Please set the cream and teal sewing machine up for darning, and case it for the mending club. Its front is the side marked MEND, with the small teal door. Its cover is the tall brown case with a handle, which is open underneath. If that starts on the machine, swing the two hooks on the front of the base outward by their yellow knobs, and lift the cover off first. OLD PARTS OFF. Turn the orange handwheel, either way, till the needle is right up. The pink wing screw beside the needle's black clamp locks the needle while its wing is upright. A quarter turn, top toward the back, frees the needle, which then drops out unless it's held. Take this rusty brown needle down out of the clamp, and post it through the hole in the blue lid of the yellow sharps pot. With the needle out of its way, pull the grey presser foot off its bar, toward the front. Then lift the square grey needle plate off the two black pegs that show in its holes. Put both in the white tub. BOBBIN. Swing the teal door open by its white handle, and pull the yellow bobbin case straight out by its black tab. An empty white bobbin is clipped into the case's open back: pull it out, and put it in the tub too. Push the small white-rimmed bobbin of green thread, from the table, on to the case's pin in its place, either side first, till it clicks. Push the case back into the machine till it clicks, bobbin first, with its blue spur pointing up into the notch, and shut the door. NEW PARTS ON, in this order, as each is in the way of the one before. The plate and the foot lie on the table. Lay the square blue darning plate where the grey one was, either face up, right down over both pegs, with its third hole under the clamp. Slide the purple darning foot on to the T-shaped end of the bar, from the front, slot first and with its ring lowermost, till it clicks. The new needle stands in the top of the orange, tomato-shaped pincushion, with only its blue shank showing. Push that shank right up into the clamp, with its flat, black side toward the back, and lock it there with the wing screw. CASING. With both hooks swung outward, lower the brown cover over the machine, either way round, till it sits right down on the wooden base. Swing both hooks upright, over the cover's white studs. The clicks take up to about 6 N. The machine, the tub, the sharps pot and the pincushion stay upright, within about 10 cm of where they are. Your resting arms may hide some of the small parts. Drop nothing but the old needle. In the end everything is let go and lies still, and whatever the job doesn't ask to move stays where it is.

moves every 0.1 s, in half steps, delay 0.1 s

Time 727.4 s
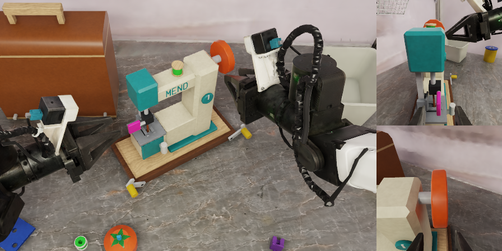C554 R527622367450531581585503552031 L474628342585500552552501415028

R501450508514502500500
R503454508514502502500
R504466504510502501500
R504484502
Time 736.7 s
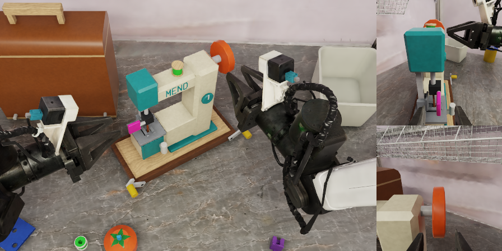C554 R527619367448490585585500552031 L474628342585500552552501415028

hold
R500516502489500495500
R498530504475500489500
R498528504470500484500
R496524504468500482500
R495516505468500482500
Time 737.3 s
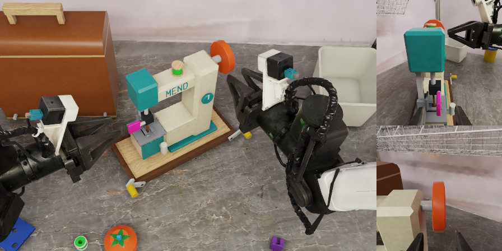C554 R528620366448500586586500552031 L474628342585500552552501415028

R495516505468500482500
R497518506468500482500
R498520504468500482500
R498520504468500482500
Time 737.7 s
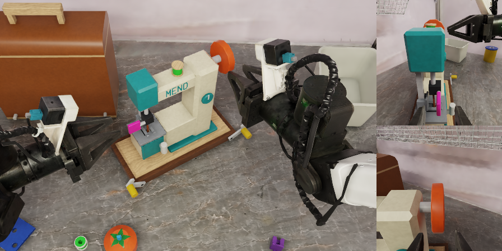C554 R528618367449515585586501552031 L474628342585500552552501415028

R498516502468500482500
R498512500468500482500
R498510498468500480500
R498510498466502480500
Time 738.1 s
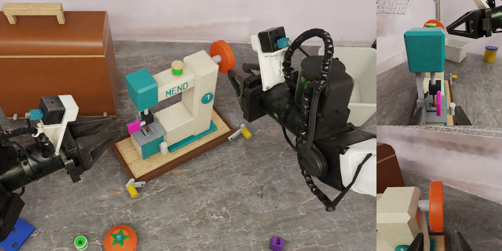C554 R528617368450528582586501552031 L474628342585500552552501415028

R498512496466500480500
R497512494466500480500
R495514489464500480500
R495514489464500478500
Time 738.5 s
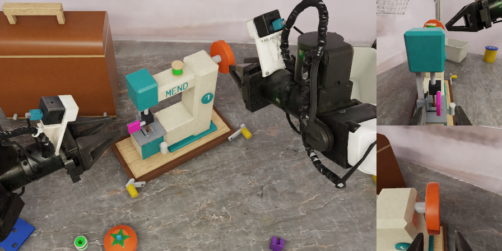C554 R528615368453541578586501551031 L474628342585500552552501415028

R495516489464498478500
R495524491462498477500
R495534491459498475500
R493542491455498475500
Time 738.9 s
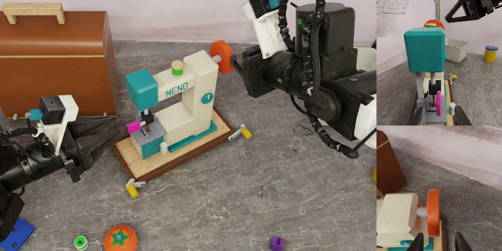C554 R528611369457552574586500550031 L474628342585500552552501415028

R493542487455498475500
R494540485455498475500
R496540483455498475500
R496542485455498475500
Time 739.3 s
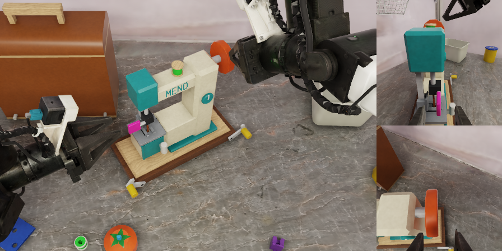C554 R527610371462566565587500550031 L474628342585500552552501415028

R496546485455498475500
R494548485455498475500
R492550485455498475500
R494548485457498475500
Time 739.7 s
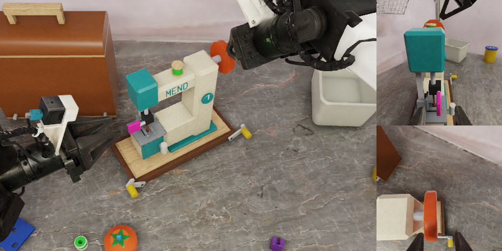C554 R526610373468577556587500550031 L474628342585500552552501415028

R494546485460498477500
R496542483468496480500
R496538483474496485500
R494536485479496488500
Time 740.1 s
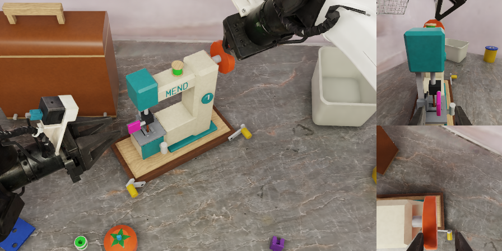C554 R526610375472582549587499550031 L474628342585500552552501415028

R491530491483496490500
R489530495485496490500
R489530493485496492500
R491534489485498492500
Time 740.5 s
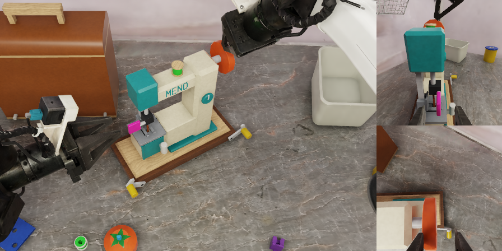C554 R525610376473583549587499550031 L474628342585500552552501415028

R494536485485498492500
R494534485487498492500
R494534485487498492500
R491534487487496492500
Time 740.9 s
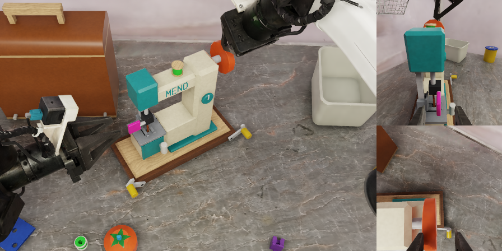C554 R525611375473584547586499550031 L474628342585500552552501415028

R493530489489498495500
R497522492491498495500
R503508494
R502498498
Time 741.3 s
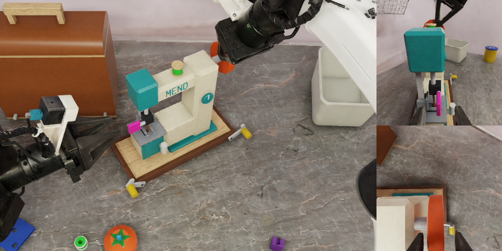C554 R524615374475587542586500551031 L474628342585500552552501415028

R500494500
hold
hold
hold
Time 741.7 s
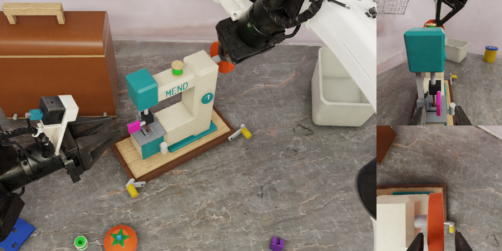C554 R524614374475587542586499551031 L474628342585500552552501415028

hold
R500500502502500500491
R500500502502500500491
R500500502502500502482
R500500502500500502484
R500500502502500500489
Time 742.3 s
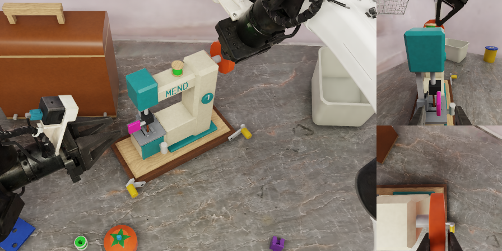C554 R523614373474587542585500552014 L474628342585500552552501415028

R504500502502502500493
R504500502502502500494
R504500502502502500494
R494494515513500508490
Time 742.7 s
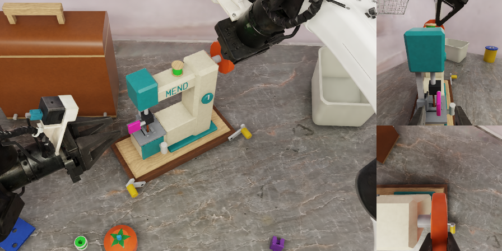C554 R524614373474587543585500552014 L474628342585500552552501415028

R485486528524498515490
R482488530530498518490
R480488530534496520490
R482486530536498520490
